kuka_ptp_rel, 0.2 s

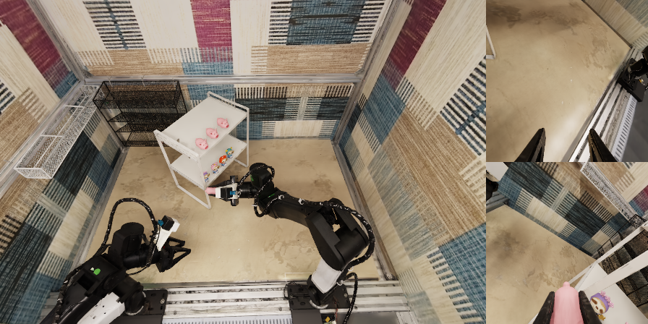R joints 33 96 52 33 -51 -46, 302 44 224, 9 99 -12, 81 0 59, 24. L joints -31 24 24 -38 30 -6, 128 134 159, 32 -77 -55, -70 -58 41, 41. Camera -117 -60 898, 63 -1 -78, -3 -100 -1

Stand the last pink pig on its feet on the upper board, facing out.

R: PTP_REL {A1 -1.93, A2 -0.66, A3 3.47, A4 -4.92, A5 1.59, A6 2.97}
R: GRIP(17.2)
L: PTP_REL {A1 3.04, A2 -0.24, A3 1.27, A4 -2.94, A5 2.08, A6 1.93}
L: GRIP(43.3)
